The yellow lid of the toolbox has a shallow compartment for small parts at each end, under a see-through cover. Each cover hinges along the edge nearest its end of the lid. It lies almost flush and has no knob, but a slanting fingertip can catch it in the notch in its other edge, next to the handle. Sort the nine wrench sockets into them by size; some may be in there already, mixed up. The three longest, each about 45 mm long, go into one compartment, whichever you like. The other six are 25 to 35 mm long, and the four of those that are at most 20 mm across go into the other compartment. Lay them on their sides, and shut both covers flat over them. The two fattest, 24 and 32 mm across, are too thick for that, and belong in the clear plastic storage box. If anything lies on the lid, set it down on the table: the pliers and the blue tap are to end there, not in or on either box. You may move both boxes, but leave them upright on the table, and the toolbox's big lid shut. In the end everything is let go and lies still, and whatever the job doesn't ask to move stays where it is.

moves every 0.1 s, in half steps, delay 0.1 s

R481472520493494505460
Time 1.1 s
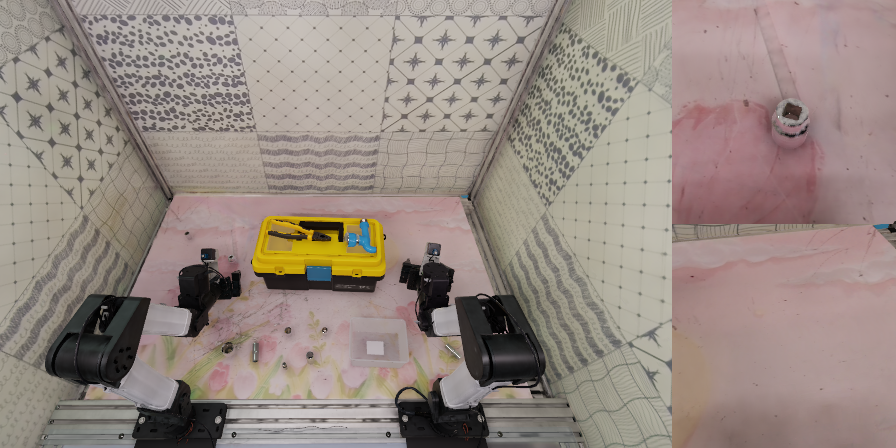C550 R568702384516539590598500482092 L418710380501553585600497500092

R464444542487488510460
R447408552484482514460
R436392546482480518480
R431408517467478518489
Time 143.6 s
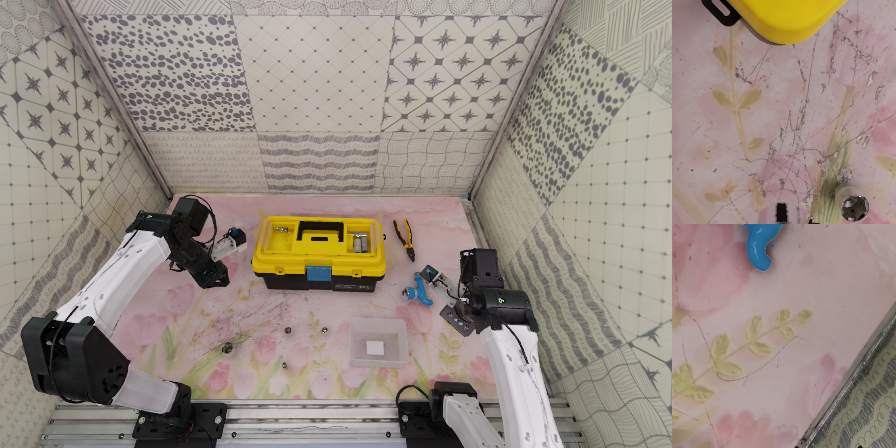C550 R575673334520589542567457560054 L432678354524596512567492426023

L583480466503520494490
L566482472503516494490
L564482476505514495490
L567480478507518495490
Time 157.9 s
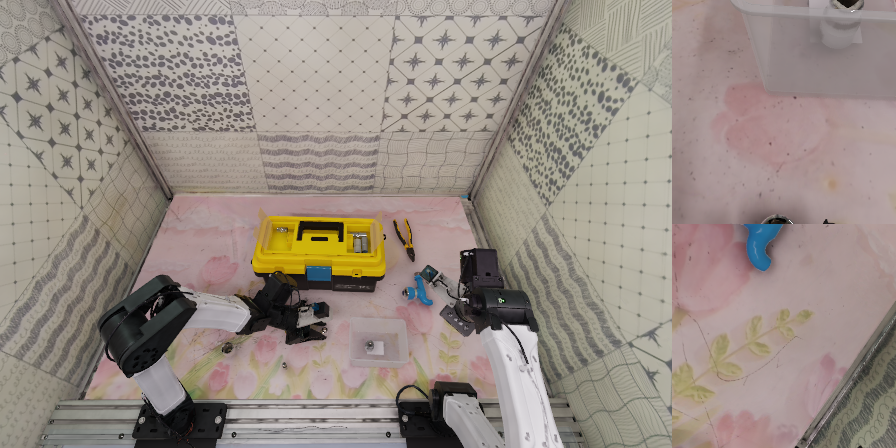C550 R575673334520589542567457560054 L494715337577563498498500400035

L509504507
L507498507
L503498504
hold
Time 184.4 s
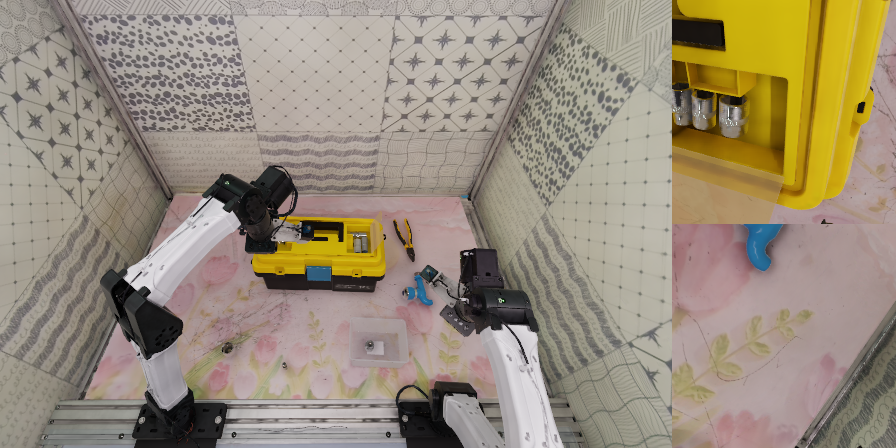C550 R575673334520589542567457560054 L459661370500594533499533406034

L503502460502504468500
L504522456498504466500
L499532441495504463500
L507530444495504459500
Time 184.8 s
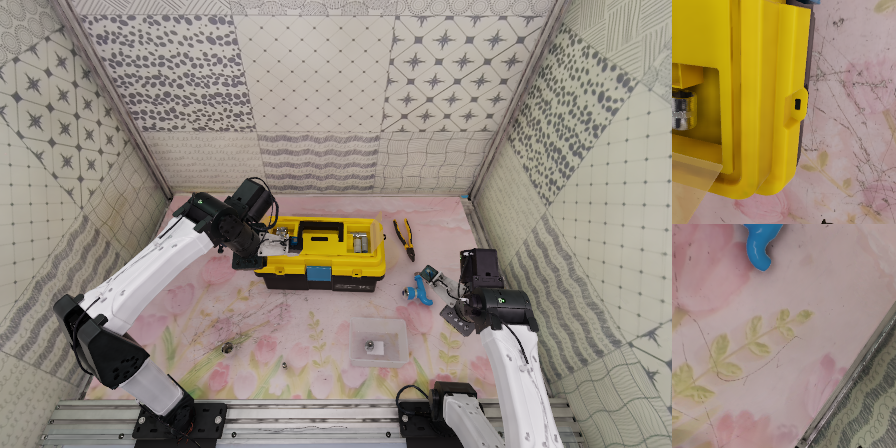C550 R575673334520589542567457560054 L457663359514594530501531405034

L518534456495504457500
L521552458491504459500
L521540476492502469500
L523538477492502469500
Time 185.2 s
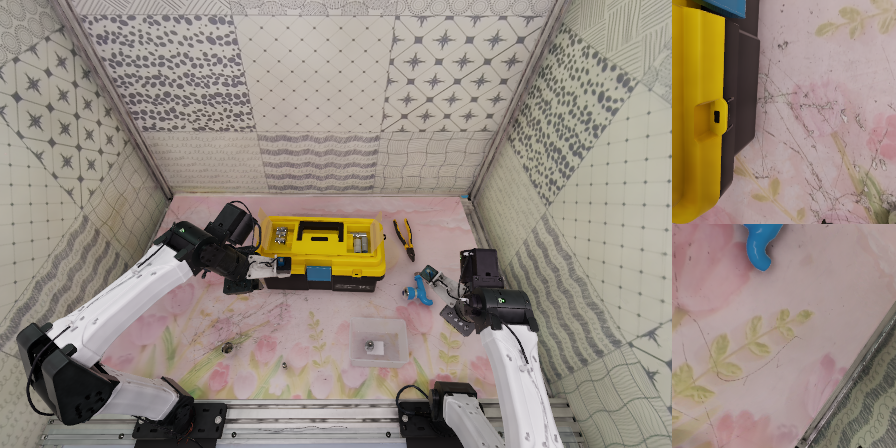C550 R575673334520589542567457560054 L457671349528593523503524403034

L526538473492500467500
L519554458488500464500
L518538468490500470500
L518532468492500467500
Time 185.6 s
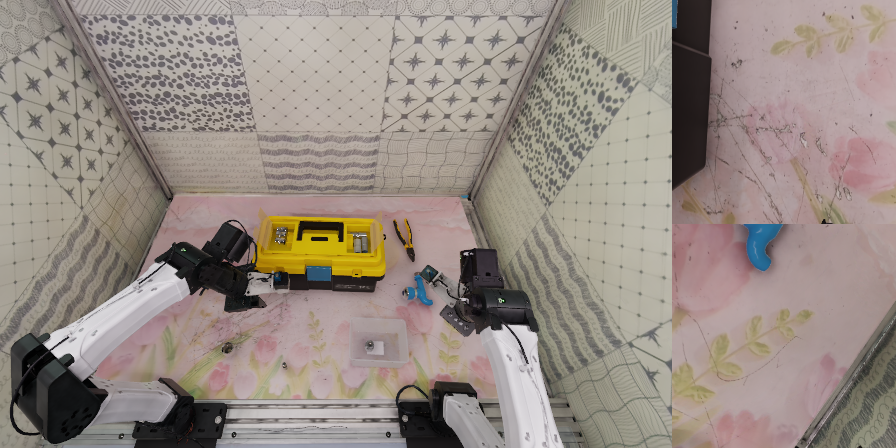C550 R575673334520589542567457560054 L458681342539591516503515401034

L521532462495502463500
L515544445491502461500
L515528460494502467500
L517524462494504465500
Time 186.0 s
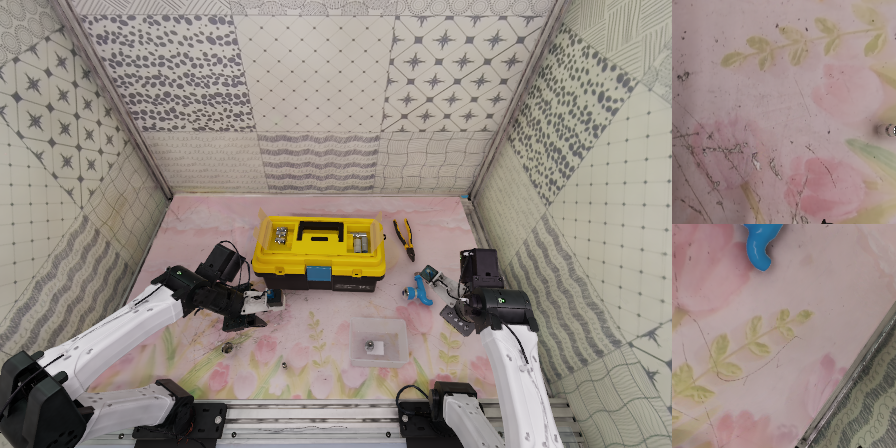C550 R575673334520589542567457560054 L458689333550586509504509400034

L517526458495504463500
L511536445493504463500
L512526453496504467500
L514516466498504469500
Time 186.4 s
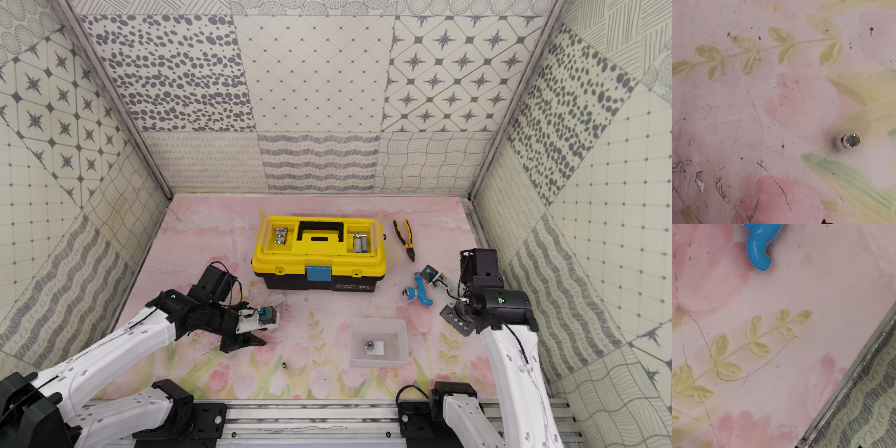C550 R575673334520589542567457560054 L458696325561579504502503400034

L515510474500504472500
L511512475497502473500
L509510477499502476500
L508506481499502480500
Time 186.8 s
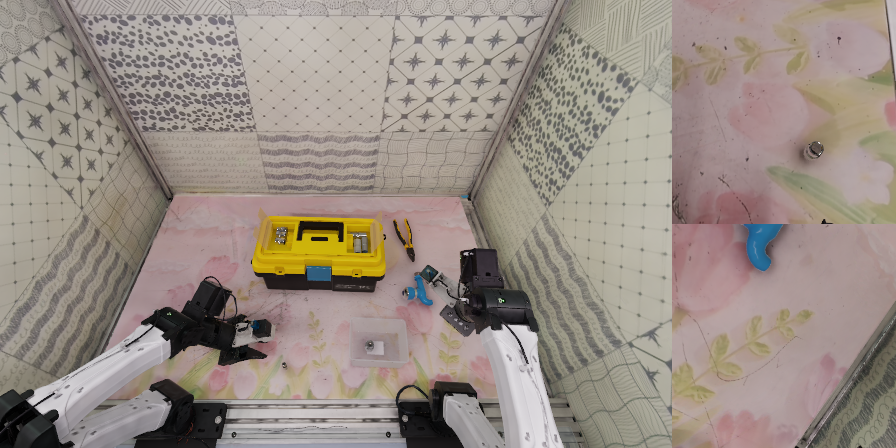C550 R575673334520589542567457560054 L459700319568573502501502400034

L510500487500502484500
L507500491500502486500
L505504489498500486500
L504508486498500486500
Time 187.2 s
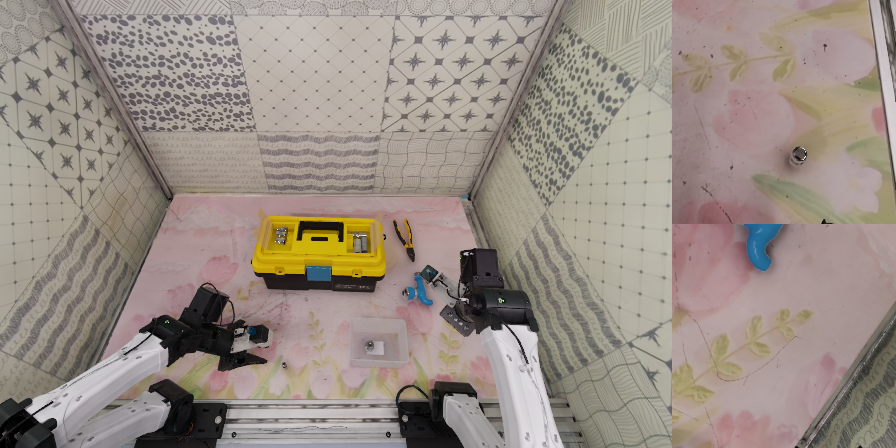C550 R575673334520589542567457560054 L459701317572569501499502400034

L504508484498502486500
L505502489500502488500
L507498495499500490500
L506496499501500490500
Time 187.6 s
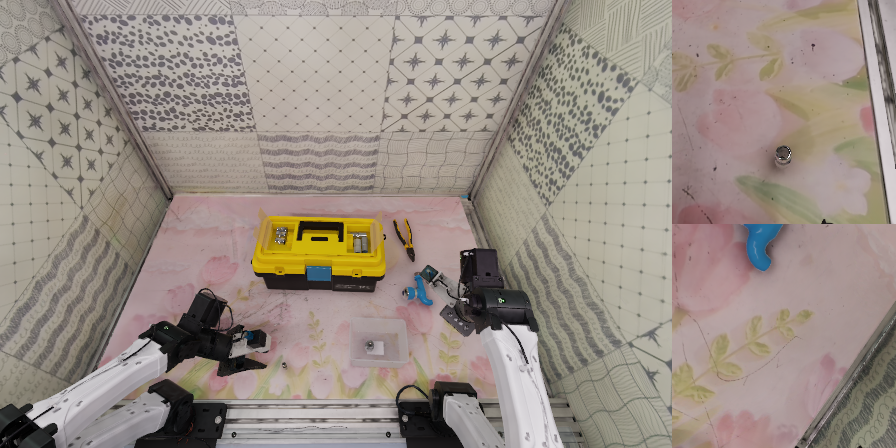C550 R575673334520589542567457560054 L459702315574567499499500400034

L504498499499500492500
L504500497499500492500
L502500498499500494500
hold
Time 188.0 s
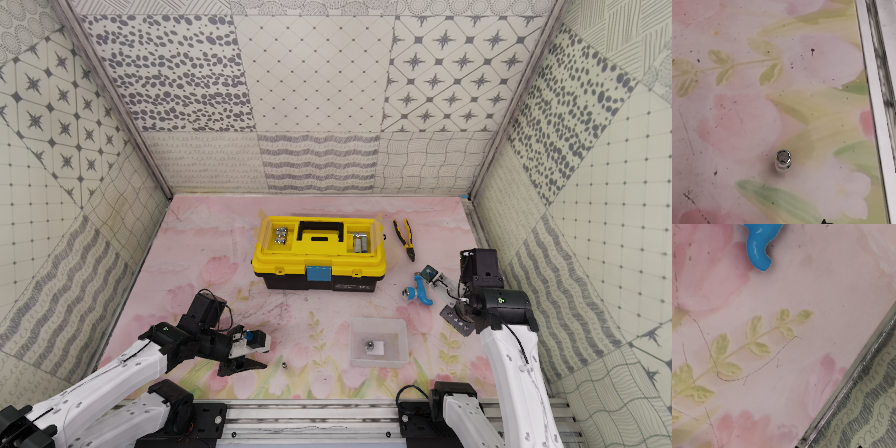C550 R575673334520589542567457560054 L460702314575566499499501400034

L502496500
hold
hold
hold
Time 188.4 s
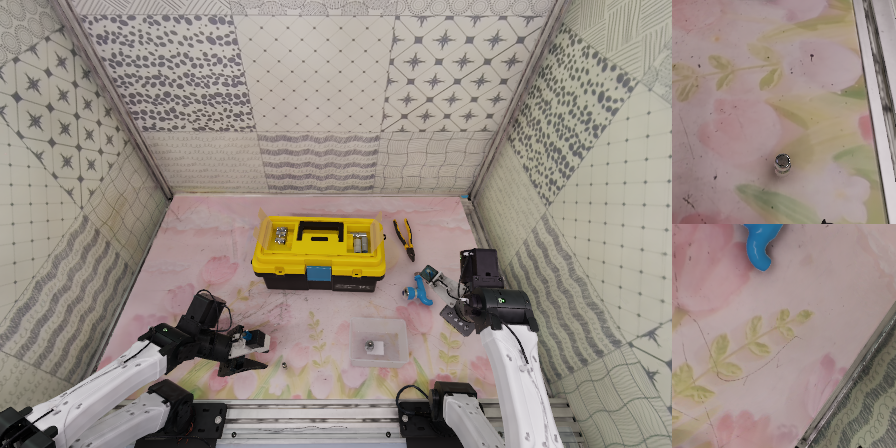C550 R575673334520589542567457560054 L460702315577564500499501400034

hold
L512514500
L524526501
L534536502
L535536510
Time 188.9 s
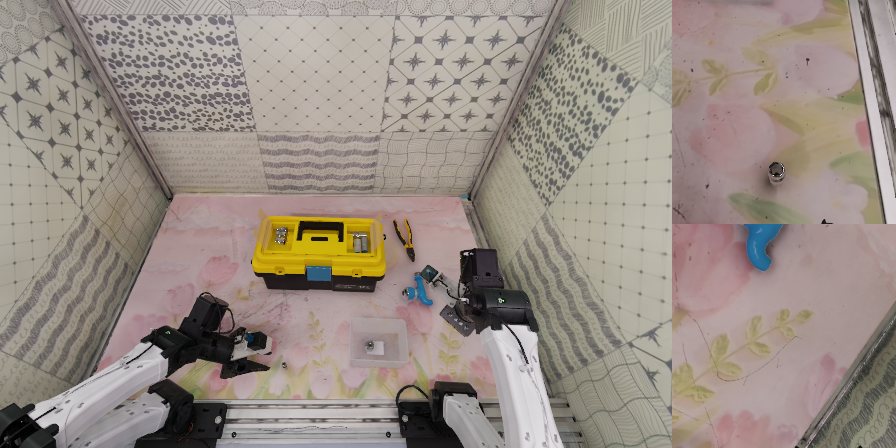C550 R575673334520589542567457560054 L462704313577563498497499400034

L528524518506494501500
L525516523508492499500
L523510523510492499500
L522512519508494501500
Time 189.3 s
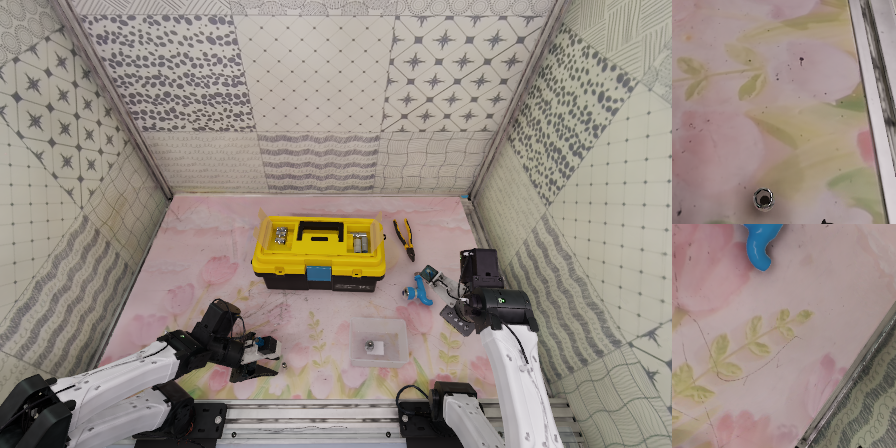C550 R575673334520589542567457560054 L466709313577564496497497400034

L518512516508494501500
L516512516508494503500
L514514516508494503500
L514514516506496503500
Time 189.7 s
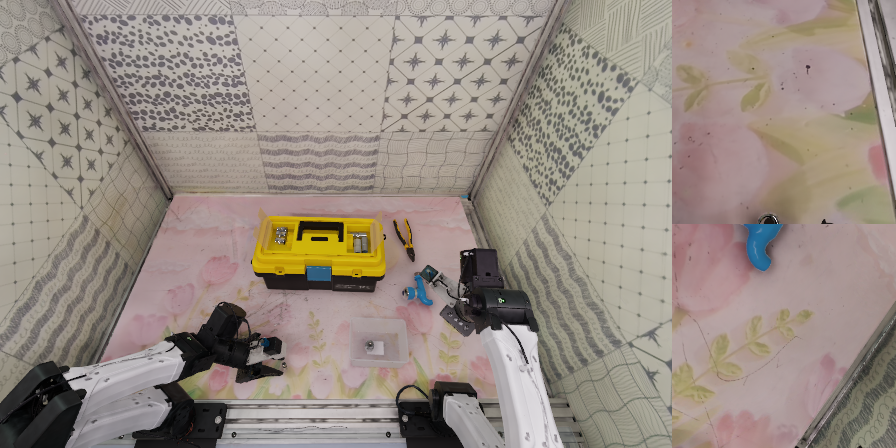C550 R575673334520589542567457560054 L469711313577563497498498400034

L510512513506496503500
L510510513506496503500
L507506511508496501500
L505506511506496503500
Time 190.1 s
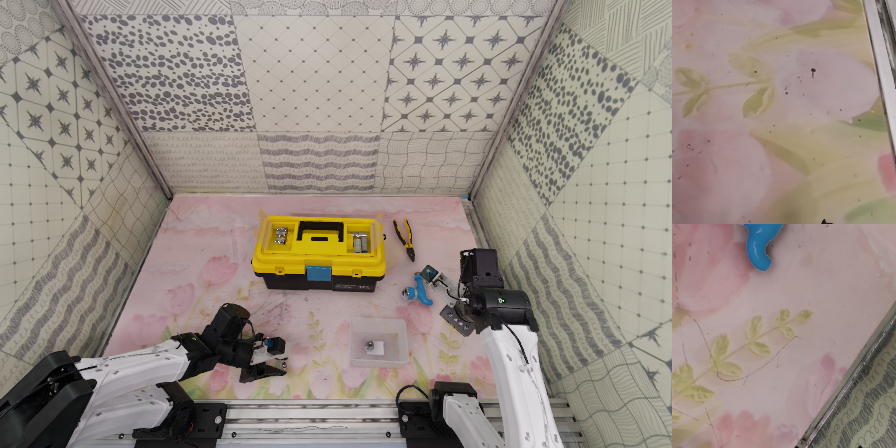C550 R575673334520589542567457560054 L470712314578563497498498400034

L501504510506496503500
L501502510506498503500
L501504508505498505500
L501504508505498505500
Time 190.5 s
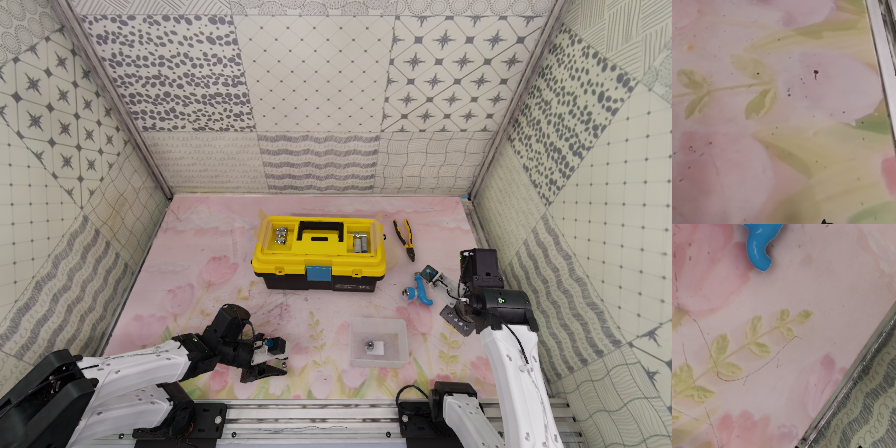C550 R575673334520589542567457560054 L470712314578563498499498400034

L501504508506498503500
L501500506
L501498504
hold
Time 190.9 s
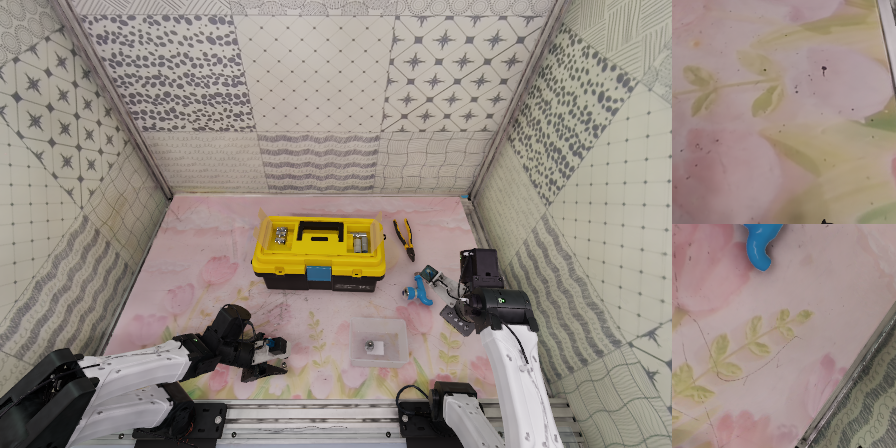C550 R575673334520589542567457560054 L470713315577564500500500400034

hold
hold
L500498500500500500466
L500498500500500500466
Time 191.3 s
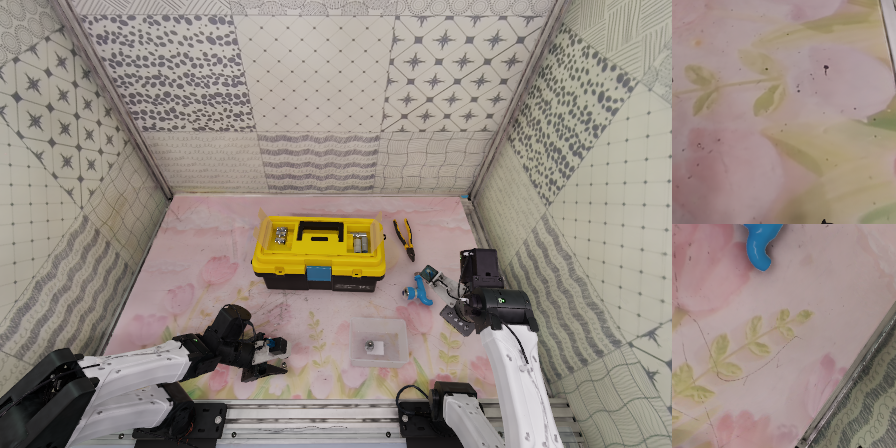C550 R575673334520589542567457560054 L470713315577564500500501400024

L500498500500500500486
L500498500500500500490
L500498500500500500490
L500500500498500500490
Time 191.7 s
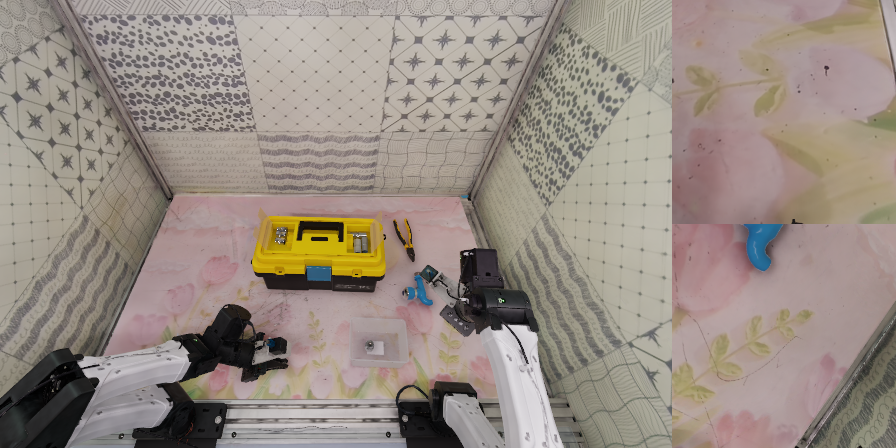C550 R575673334520589542567457560054 L470713315577564501500501400010

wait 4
L499474504
L497446508499500504490
L505420543502492514490
L507410573503484527491
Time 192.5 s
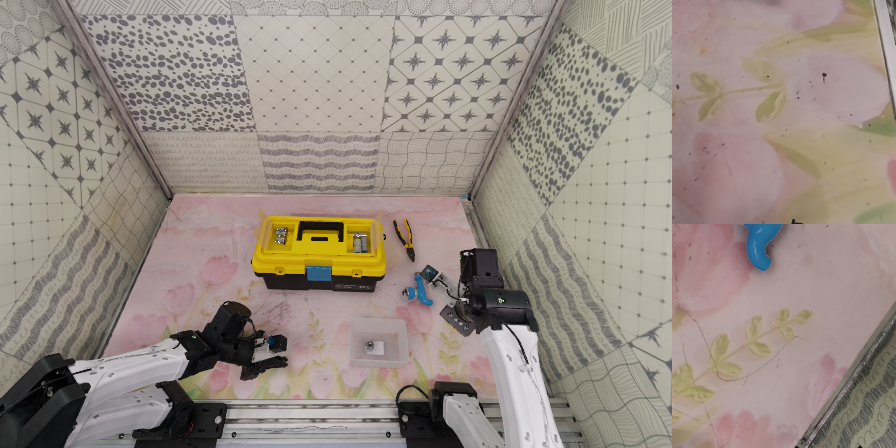C550 R575673334520589542567457560054 L471708316576565501500501400009

L500424593501478542491
L488442595497474552491
L476446592497474554491
L471444589499476554490
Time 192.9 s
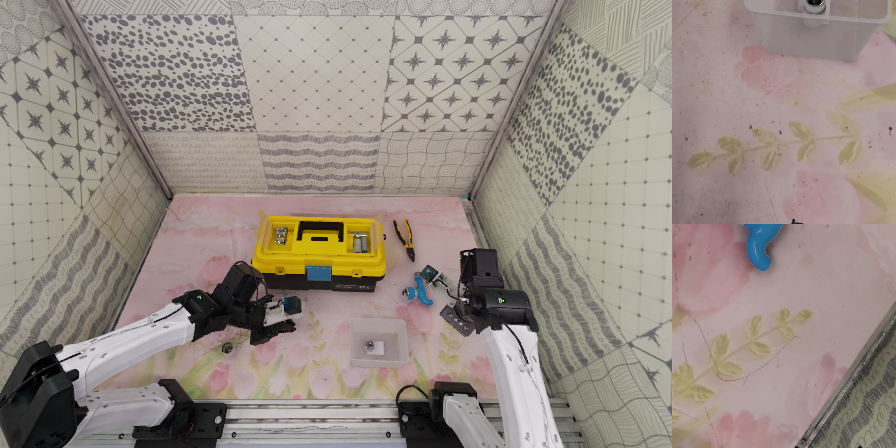C550 R575673334520589542567457560054 L476690332567574510509506401009

L465436586503476555490
L461430584505478555491
L453430581505478557490
L448430578505478557490
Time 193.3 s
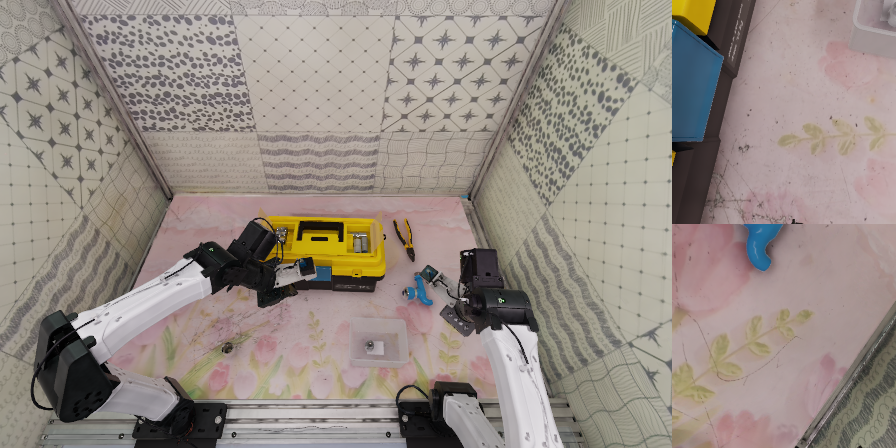C550 R575673334520589542567457560054 L477675349548585520518513403009

L442450573505480557491
L439466567505482557490
L441488551502486551491
L447500556502486549490
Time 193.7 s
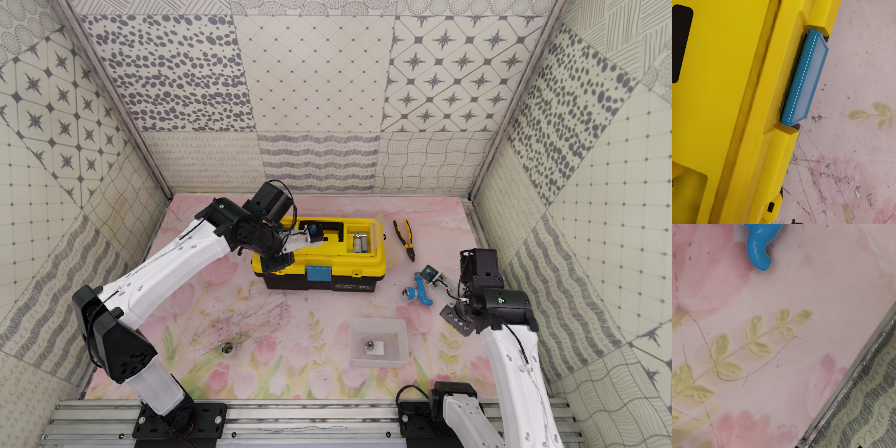C550 R575673334520589542567457560054 L474663362528592529524523406009

L451504556504488547490
L456504559505490543490
L460506541504492535491
L463510534502494531491
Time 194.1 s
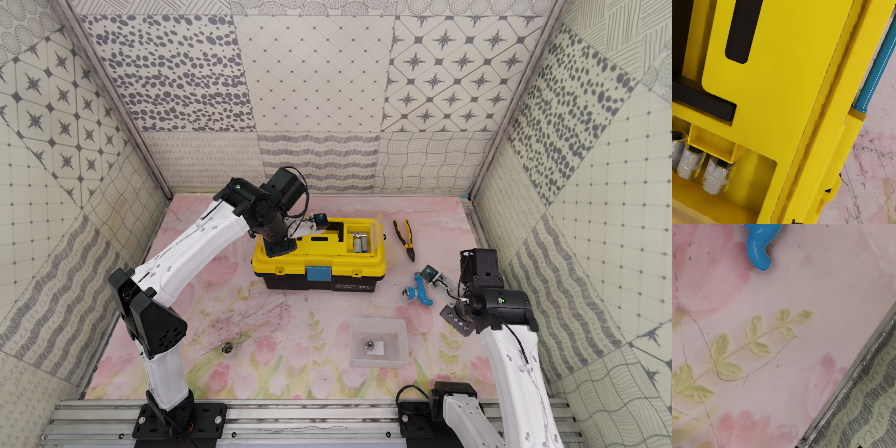C550 R575673334520589542567457560054 L471662372510594533525529408009

L466510528503494527490
L472510533503496525491
L474512531503496523490
L476512527501496520491
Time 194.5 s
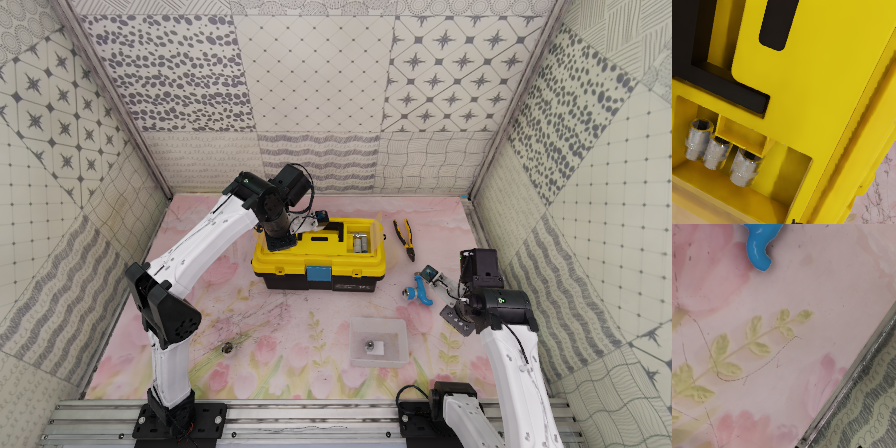C550 R575673334520589542567457560054 L469663376501594534524533409009

L477510519502498516490
L480510518500498516490
L479510520502498516490
L481512524502496516490
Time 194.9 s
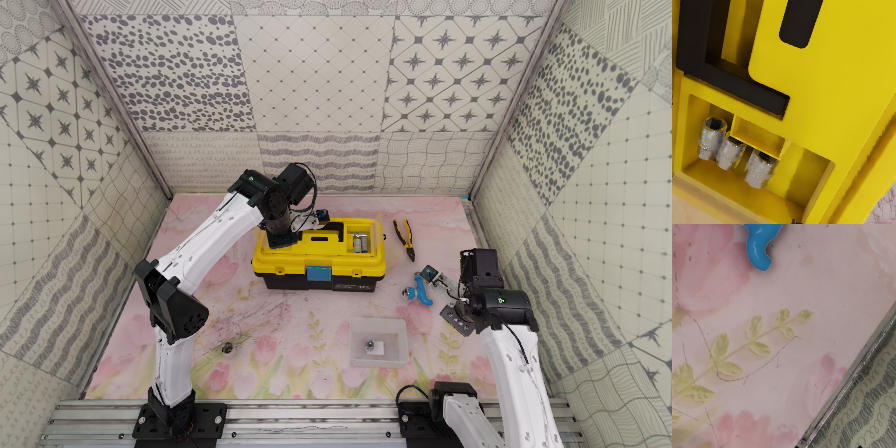C550 R575673334520589542567457560054 L469664379497593535523535409009

L479514520500496516490
L480510516500498514490
L481508510500498512490
L481506508501500510490
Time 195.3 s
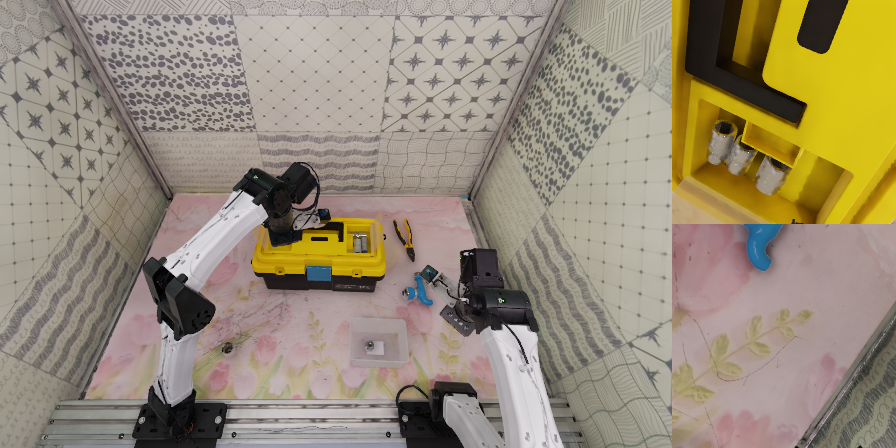C550 R575673334520589542567457560054 L469665381493593536523536410009

L483506506499500508490
L483506506499500508490
L485506504499498508490
L492506503499500506490
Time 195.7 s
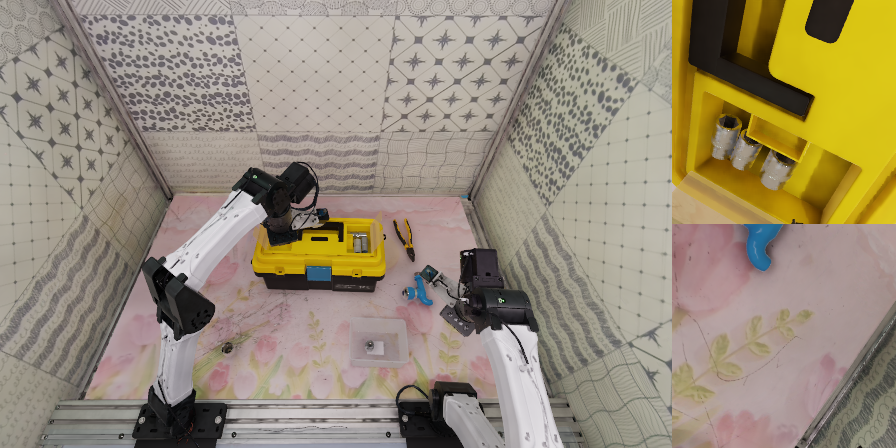C550 R575673334520589542567457560054 L467664381491593536523537410010

L498506502
hold
hold
hold
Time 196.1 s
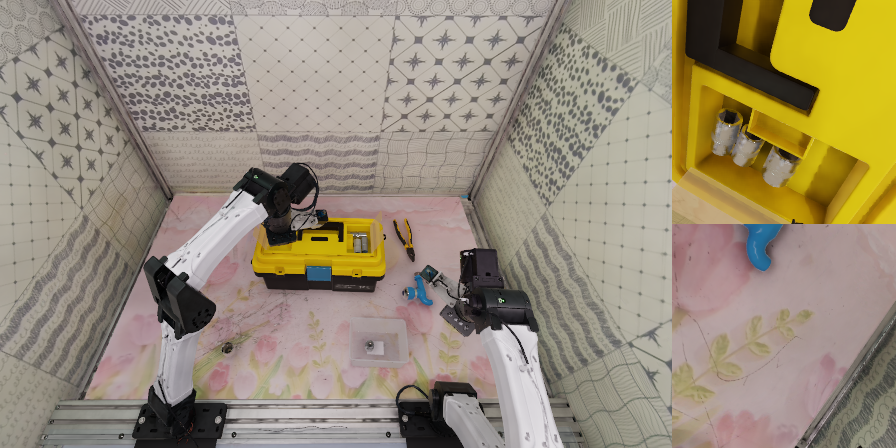C550 R575673334520589542567457560054 L466665381489593536522537410009

L496516499496500501491
L494528499494500503491
L494530499491500505491
L496532501494500503491
L498528502494500501491
L496526499
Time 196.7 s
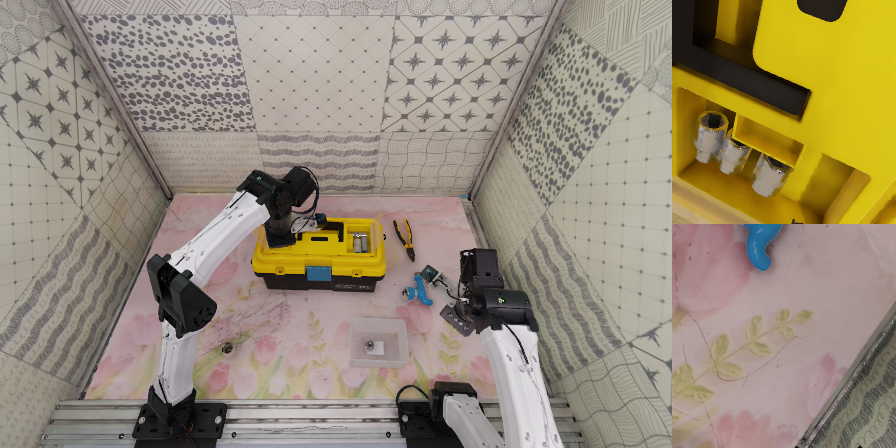C550 R575673334520589542567457560054 L465669381487594532521535408009

L498522502496500499491
L500520500
L502518500496500499491
L502516500
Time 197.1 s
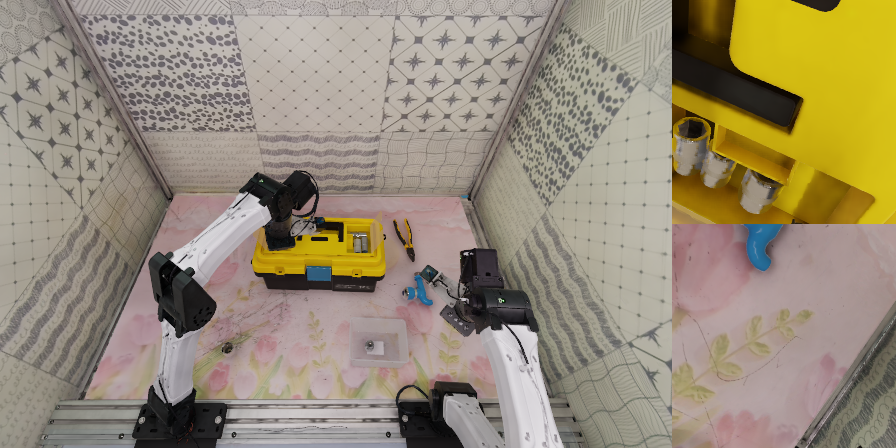C550 R575673334520589542567457560054 L464673381485594530520533408009

L502512500
L502514500
L502514498
L502510498
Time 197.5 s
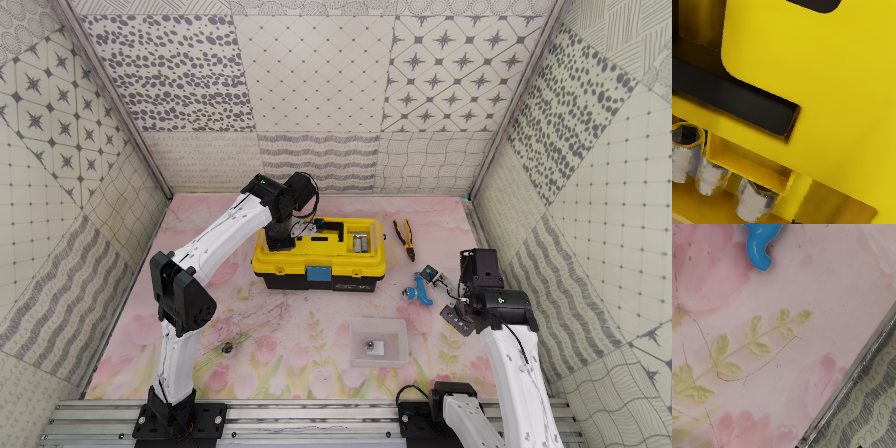C550 R575673334520589542567457560054 L464674382484594530520532408009

L502506498
L502502498
L502502498
hold
